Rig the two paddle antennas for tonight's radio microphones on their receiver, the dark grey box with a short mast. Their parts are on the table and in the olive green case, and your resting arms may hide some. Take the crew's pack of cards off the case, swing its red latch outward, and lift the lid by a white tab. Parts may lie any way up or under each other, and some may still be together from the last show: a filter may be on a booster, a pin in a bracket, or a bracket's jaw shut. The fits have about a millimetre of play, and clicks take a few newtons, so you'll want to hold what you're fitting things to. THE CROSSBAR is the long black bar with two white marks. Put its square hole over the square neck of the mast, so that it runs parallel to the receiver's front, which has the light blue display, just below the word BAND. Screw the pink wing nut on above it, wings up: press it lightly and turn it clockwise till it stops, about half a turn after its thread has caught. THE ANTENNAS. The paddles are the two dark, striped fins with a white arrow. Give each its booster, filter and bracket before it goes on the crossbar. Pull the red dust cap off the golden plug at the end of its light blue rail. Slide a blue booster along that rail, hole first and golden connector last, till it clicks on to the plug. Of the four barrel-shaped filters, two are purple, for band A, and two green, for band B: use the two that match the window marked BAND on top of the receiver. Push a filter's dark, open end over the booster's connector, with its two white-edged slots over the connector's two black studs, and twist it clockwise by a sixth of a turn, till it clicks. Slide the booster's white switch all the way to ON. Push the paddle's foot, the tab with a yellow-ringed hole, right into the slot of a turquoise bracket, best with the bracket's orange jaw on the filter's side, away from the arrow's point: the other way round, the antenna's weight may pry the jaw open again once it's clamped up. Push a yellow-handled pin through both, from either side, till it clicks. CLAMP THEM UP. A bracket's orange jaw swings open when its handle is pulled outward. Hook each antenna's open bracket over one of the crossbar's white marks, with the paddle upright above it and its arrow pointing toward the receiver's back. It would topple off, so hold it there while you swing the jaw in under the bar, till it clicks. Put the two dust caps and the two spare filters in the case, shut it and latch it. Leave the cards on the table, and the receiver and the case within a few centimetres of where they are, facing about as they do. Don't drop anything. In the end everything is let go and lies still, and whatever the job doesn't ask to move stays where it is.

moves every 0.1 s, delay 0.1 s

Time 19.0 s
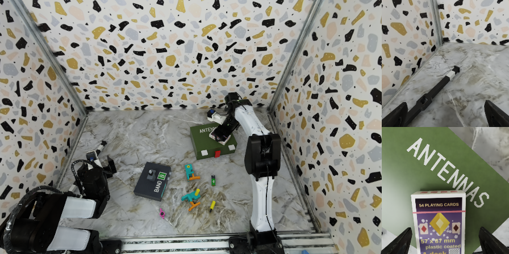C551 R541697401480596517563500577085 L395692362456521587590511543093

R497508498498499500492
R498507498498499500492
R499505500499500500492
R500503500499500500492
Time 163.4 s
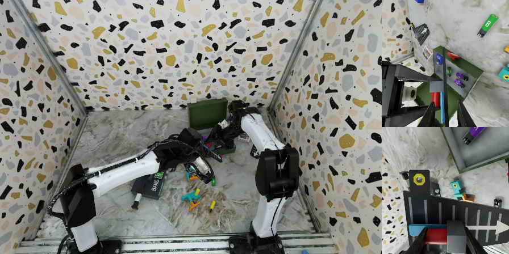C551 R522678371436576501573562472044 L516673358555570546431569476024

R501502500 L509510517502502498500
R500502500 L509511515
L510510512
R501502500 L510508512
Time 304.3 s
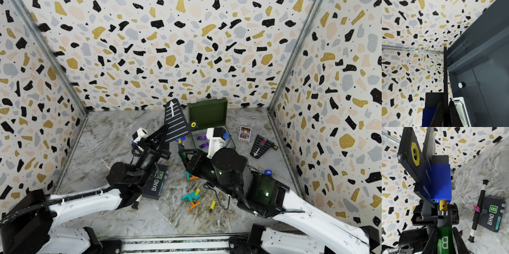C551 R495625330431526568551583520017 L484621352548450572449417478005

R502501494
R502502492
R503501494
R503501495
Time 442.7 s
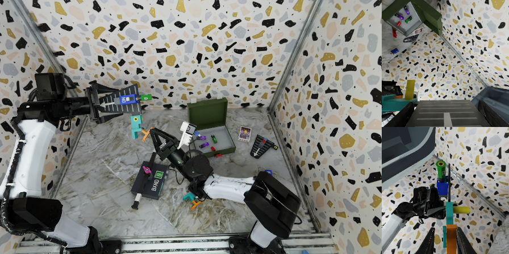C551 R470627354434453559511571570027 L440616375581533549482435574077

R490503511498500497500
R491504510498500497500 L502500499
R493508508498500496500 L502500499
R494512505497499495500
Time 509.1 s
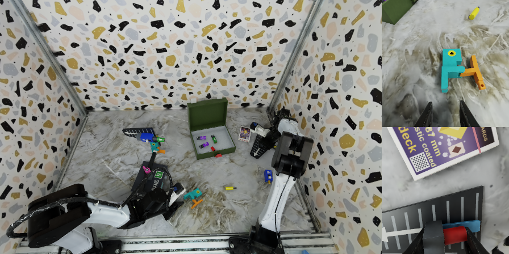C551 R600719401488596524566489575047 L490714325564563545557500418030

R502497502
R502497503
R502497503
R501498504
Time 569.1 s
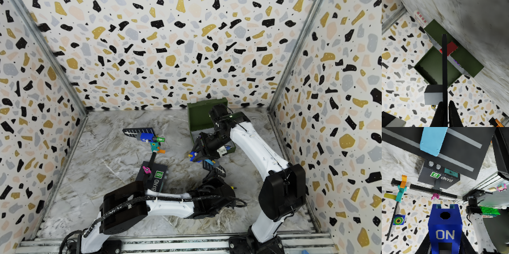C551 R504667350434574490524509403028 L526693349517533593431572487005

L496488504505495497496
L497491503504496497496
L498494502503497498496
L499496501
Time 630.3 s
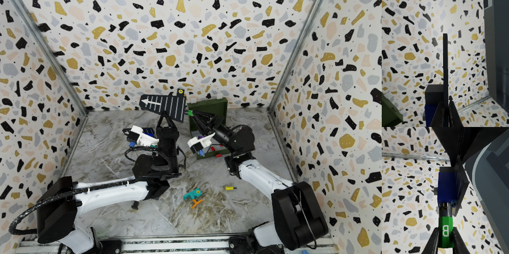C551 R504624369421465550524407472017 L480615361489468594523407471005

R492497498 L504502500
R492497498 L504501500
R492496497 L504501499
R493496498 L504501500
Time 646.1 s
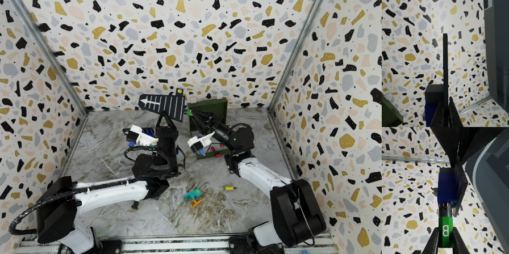C551 R503624370419466548525407474017 L479615362488468594524407471005

R495505501487496500490
R495505500485496500490
R495504500484495499490
R495504500483495499490
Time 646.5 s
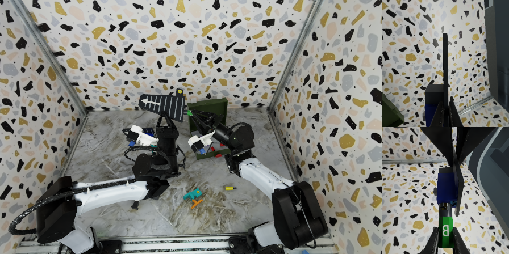C551 R503624370419469549526405483017 L479616362488468594524407472005

R495504500483494499490
R495504499483494499490
R495505499483493498490
R495505499482493498490
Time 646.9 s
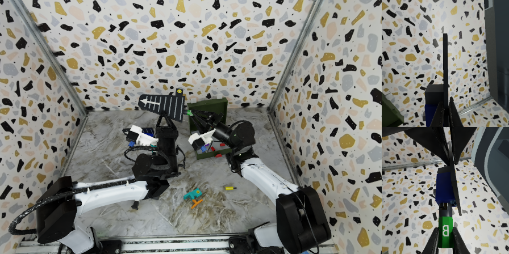C551 R502624370418474550527404496017 L479615362488468594524407472005

R495505498482493498490
R496506498482493499490
R496506497482493499490
R496506497482492499490
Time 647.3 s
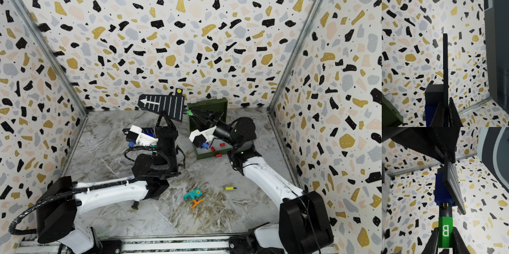C551 R502624370416481550528404510017 L479615362487468594523407472005

R496506497482492498490
R496506496482492498490
R496506496482493498490
R496506496482493499490
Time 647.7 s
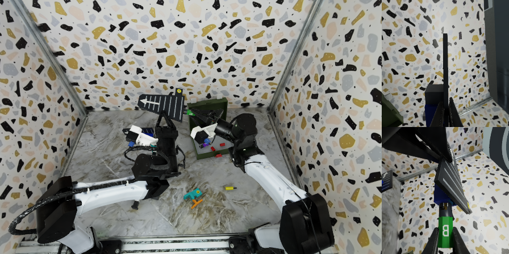C551 R502624370414487549527407523017 L479615362487468594524407472005

R496506495482493499490
R496506495482493499490
R497506495481493499490
R497506495481492499490
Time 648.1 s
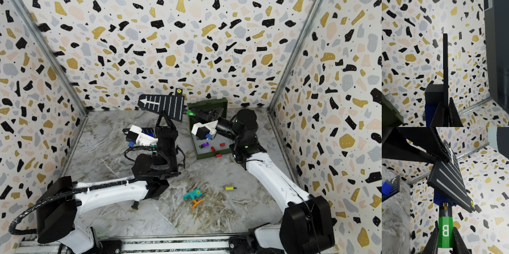C551 R502625370412493547526411536017 L479615362487468594524407472005

R497506494482492499490
R497506494482492499490
R496506495482492499490
R496506495482492499490
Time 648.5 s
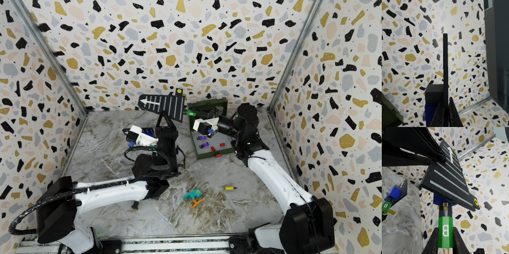C551 R502625370411499545525417549017 L479615362488468594524407471005

R496506495482491499490
R496506495482491499490
R496506494482491500490
R496506494482491500490
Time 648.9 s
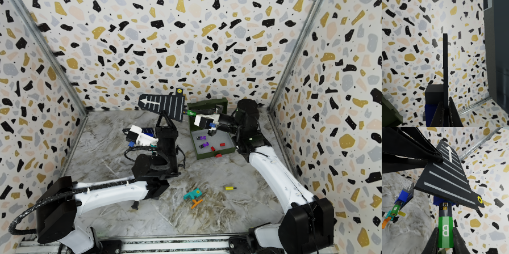C551 R502624370409505541523424561017 L479615361488468594523407471005

R496506494482491500490
R496506494482491500490
R496506494482491500490
R496504495482491500490
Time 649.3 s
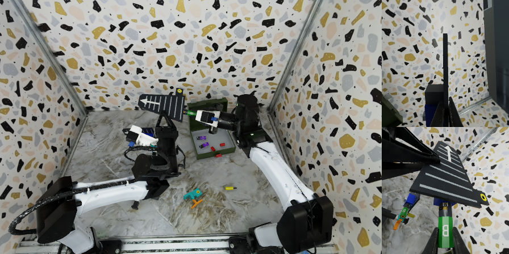C551 R502625369408509537521433571017 L479615361488468594523407471005

R496501497482491500490
R496501497485492500490
R498502496488494500490 L502501500
R499503495489495501490 L503502499
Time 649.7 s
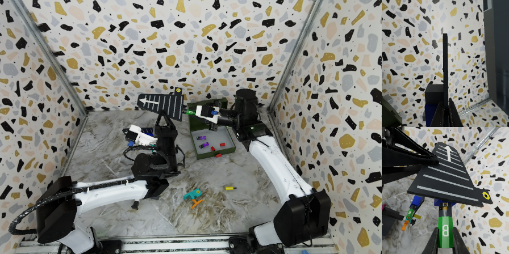C551 R502624370406513532518439577017 L479615362487467594523407471005

R499503494489496501490 L503502499
R499503494489496501490 L503502499
R499503494489496501490 L503502499
R499503495490496502490 L503502499
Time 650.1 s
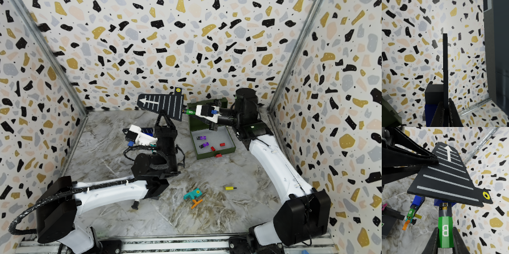C551 R502624370406514531517439578017 L479615362487467594523407471005

R499503495491496502490 L503502499
R499503495492497502490 L502502499
R498503496494498501490 L502502500
R498502496496499501490 L501502500
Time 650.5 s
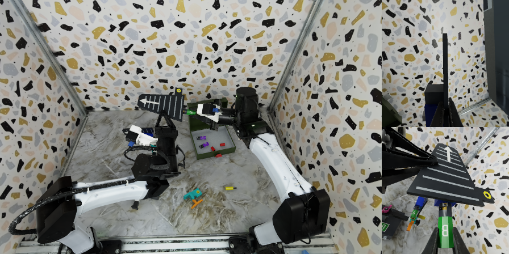C551 R502624370405515529516443581017 L479615362487468594523407471005

R497502497497499500490
R497502497
R498502497
R497502497
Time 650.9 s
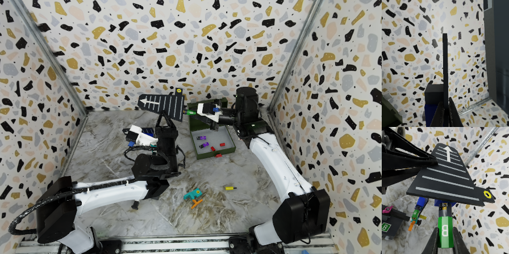C551 R502624370405515529516445582017 L479615362488468594523407471005

R497502497
R497502497
R497501497
R497502497
R497501497
R499500499 L500501500
R501499500500500500490
R500499499500500501514
R500499499501500501514
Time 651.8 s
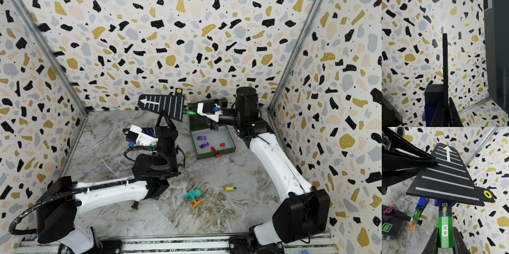C551 R502624369405515528516447583018 L479615362488468594523407471005

R500499500503501500510
R506504511508507497500 L485491501502496494496
R506503512511507496500 L484490501502497494497
R506504512511507496500 L485492501501497495497
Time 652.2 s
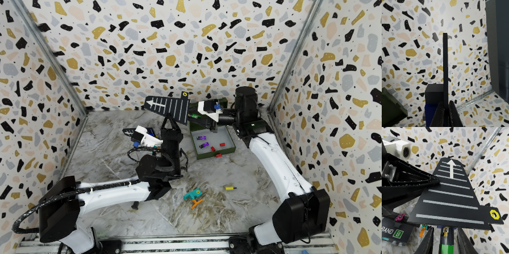C551 R501623366403513521513454588030 L483618361492469595527408472005

R506504512511506496500 L486492501501497495497
R506505511509506496500 L488492499501497495497
R506507511506507496500 L488491499502498494496
R505509510502507497500 L488490498502498494496
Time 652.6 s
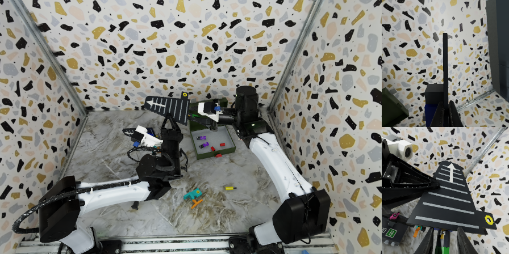C551 R501622367403512522513447584030 L483618362493469595528408472005

R505509509499506497500 L489491498502498494496
R503508507498504498500 L490491498502498495496
R502506504497502499500 L492492498501498495496
R500505502497501500500 L494495499500498497497
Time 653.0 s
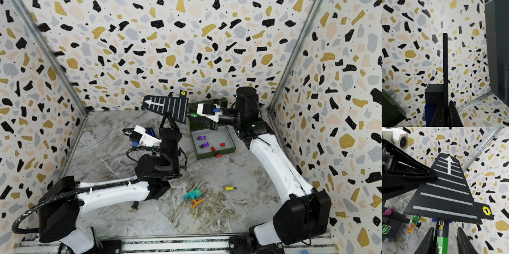C551 R501623368405513527515443581030 L482617361491468594526408471005

R500505501497500500500 L496498499
R500504500 L498499500
R500503500
hold
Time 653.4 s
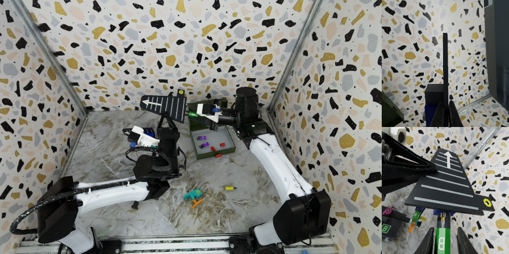C551 R502624369405514528516444581030 L481616361489468594524407471005

hold
hold
L501498500
hold
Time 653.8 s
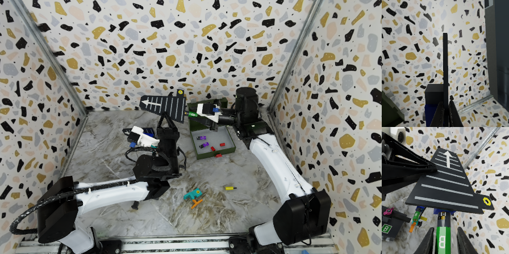C551 R502624369405514528516445582030 L480616361489468594524407472005

hold
hold
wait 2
R510499497
R521497494
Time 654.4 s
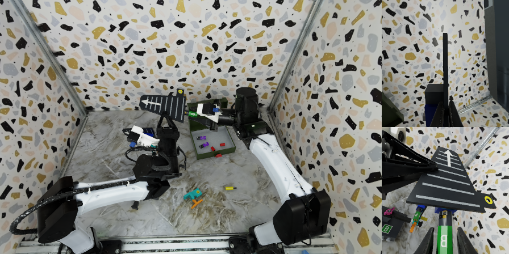C551 R502624368405514527516445582030 L480616361488468594524407472005

R527501491495503499513
R526502487492505498513
R512507483488508498508 L491492501502499497496
R501511485485510498500 L481485502503498495497
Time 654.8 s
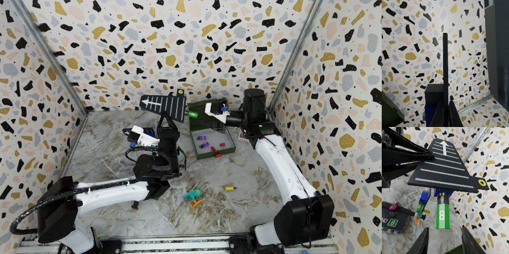C551 R509626368406517530519452586042 L480616361489468594524407472005

R496516490483513497500 L469476502505496492496
R494516495483514497500 L462470502507495489496
R495515497485514497500 L463470501507496489496
R496516497485517497500 L477481501506498492497
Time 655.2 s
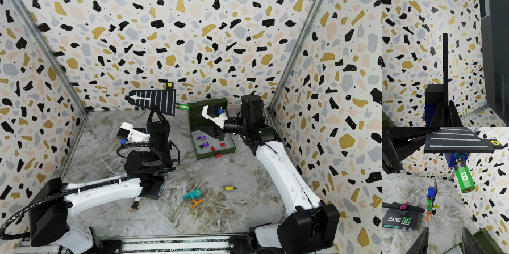C551 R508632365410525535526467591042 L471609362481466592520407470005

R495517496484519497500 L490491500504500495496
R496518495483522497500 L500498500502502497496
R497519495484523497500 L503501501502502498496
R501519496485525498500 L503501501502502498497
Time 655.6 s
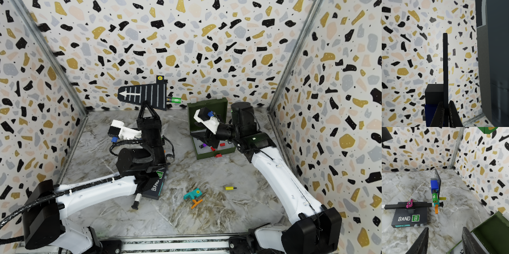C551 R504639362416536541538483591042 L466605362477464591517407467005

R503519496485527498500 L503501501502502498497
R505517496487528499500 L503501501
R507515496488529499500 L503501501
R509515496489529500500 L503501501
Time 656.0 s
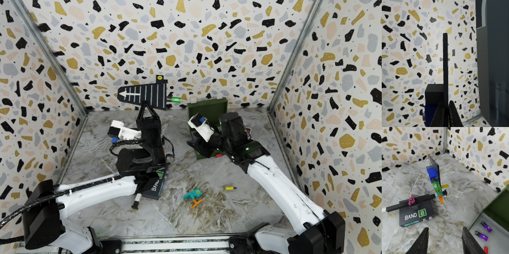C551 R502649358428548550556498583042 L466605362477464591514407467005

R511514496489530501500 L503502502
R512513496490530502500 L503502502
R512513495490530503500 L503503502
R512512495491530503500 L502503502
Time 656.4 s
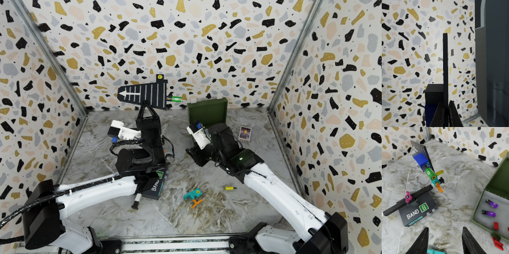C551 R502657354441558557574509567042 L466604362478463590513407465005

R513512495491530504500 L502503502
R513511495491530504500 L501502501
R513512495491530505500
R511513495490529505500
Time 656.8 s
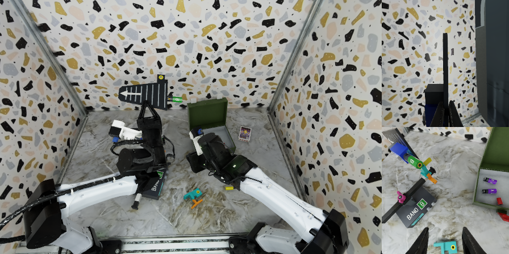C551 R503664351455566561587518545042 L467605362478463590514407465005

R510517495489529505500
R508520495488529504500
R507520494488528503500
R506518494488527503500
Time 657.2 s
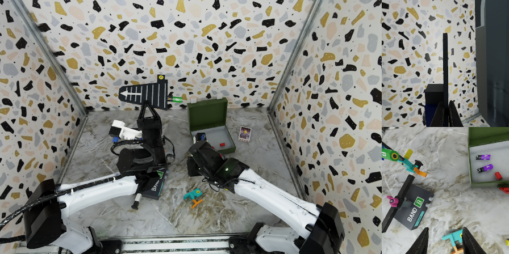C551 R504672347468574559595526519042 L467605362478463590514407465005

R504513495489527503500
R502509496489527504500
R500508496489526504500
R501509495489526502500
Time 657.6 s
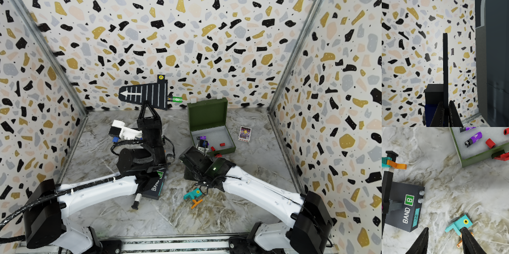C551 R504681343480584551596528491042 L467605362478463590514407465005

R502511494488525501500
R501511492488525500500
R502512491488524499500
R502513489488524499500
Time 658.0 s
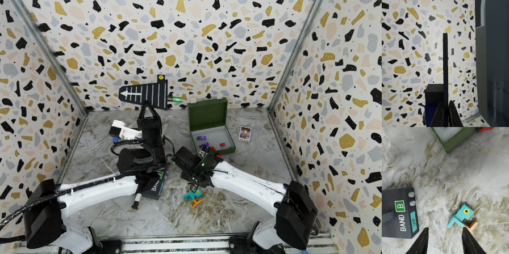C551 R504687341492591541590524464042 L467605362478463590514407465005

R502513487488524498500
R503514487489525497500
R503514486489525495500
R505516486490525494500
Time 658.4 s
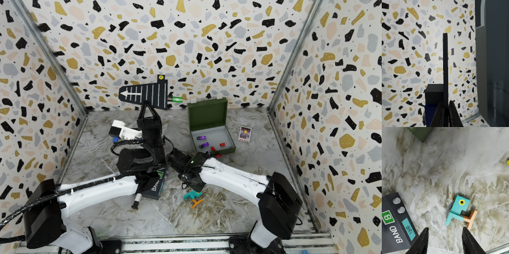C551 R504694337502596529579516441042 L467605362478463590514407465005

R506516486491524493500
R506511489494518494500
R506508493496512495500
R506506496498508496500
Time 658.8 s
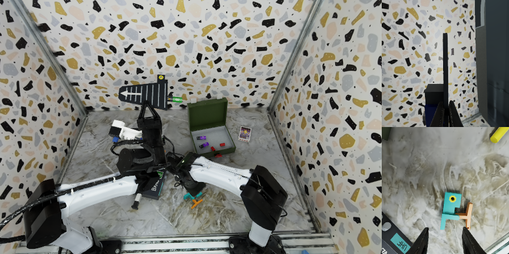C551 R505701334512598518564506423042 L467605362478463590514407465005

R506506497499505496500
R507507498499504496500
R507509498499503495500
R508510498499502495500
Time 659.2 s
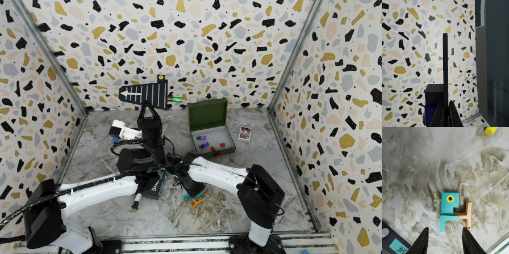C551 R505703333513598516559505419042 L467605362478463590514407465005

R508511497499502495500
R508510497499502495500
R507507498499501496500
R507504499499500496500
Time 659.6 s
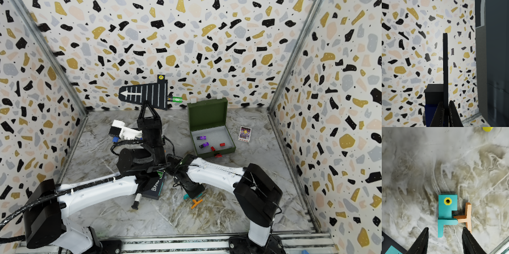C551 R505706333514598514556504417042 L467605362478463590514407465005

R507502499500499496500
R507501498500499496500
R507501498500499495500
R507501498500498495500
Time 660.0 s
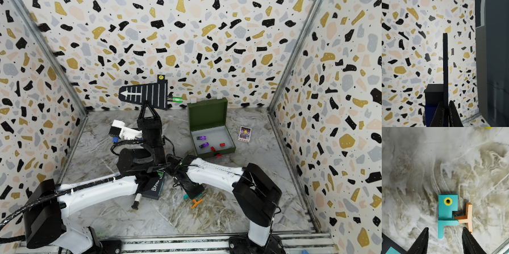C551 R505706333514598514556504417042 L467605362478463590514407465005

R507500499500499495500
R507500500500499496500
R506499500500499496500
R504499501
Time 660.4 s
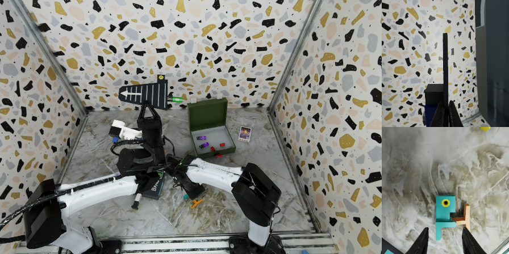C551 R506707332516598513556502417042 L467605362478463590514407465005

R503499501
R501499502
R499499501
R498499501
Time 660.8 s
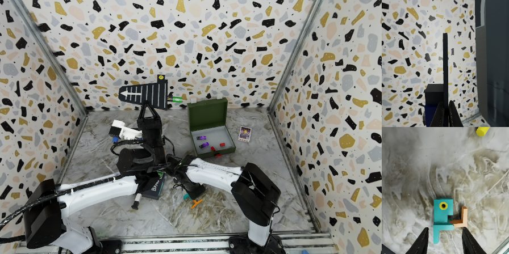C551 R507707332518597513556501417042 L467605362478463590514407465005

R498499501
R499499501
R498499501
R498499501
R498499501
R498499501
R497505503
R496510505
R495513506
R496513504500500501500
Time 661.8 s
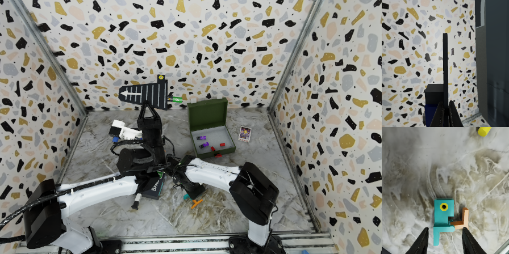C551 R507708333519597513557499418042 L467605362478463590514407465005

R498511503
R501510502
R504511500
R506513499
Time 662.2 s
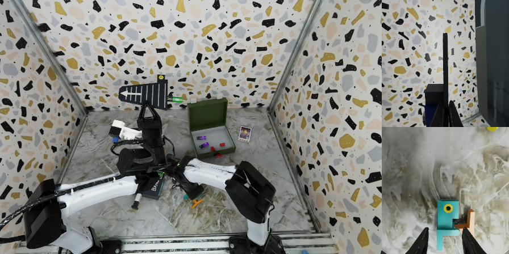C551 R506710333519597513557500418042 L467605362478463590514407465005

R506512499
R505509500
R504507500
R503505500
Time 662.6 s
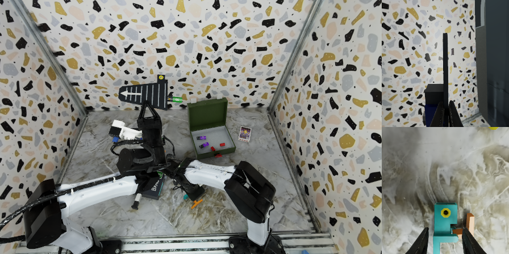C551 R507713333519597513557500418042 L467605362478463590514407465005

R503505500
R504505500
R503504500
R501502500
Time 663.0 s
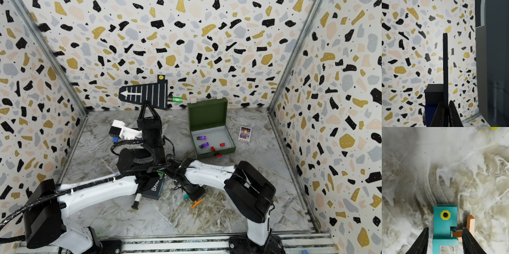C551 R507714333519597513557500418042 L467605362478463590514407465005

hold
hold
hold
hold
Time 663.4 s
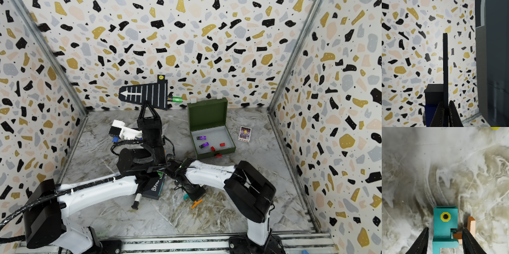C551 R507714333518597513557500418042 L467605362478463590514407465005

R500503501499501499500
R499506503
R500509503
R499510504
R499509503
R500510502
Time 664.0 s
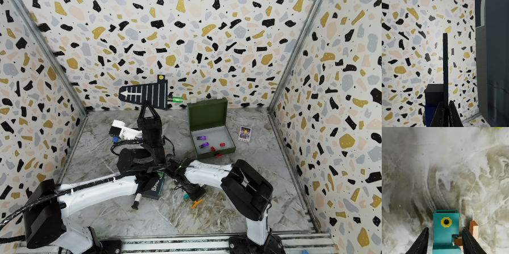C551 R508716334519597512556499417042 L467605362478463590514407465005

R500508501
R501508501
R502508500
R504508499
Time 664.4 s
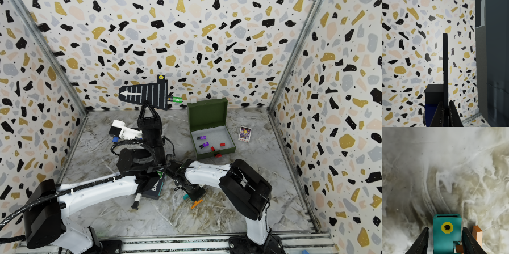C551 R508719334519597513556500417042 L467605362478463590514407465005

R502506499
R500503501
R499501501
hold
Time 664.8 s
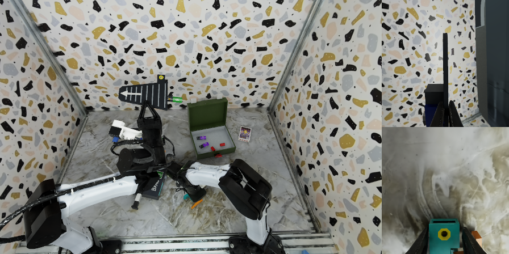C551 R509720334519597512556499417042 L467605362478463590514407465005

hold
hold
R500501500499500500460
R500501500499500500460
R500501500499500500467
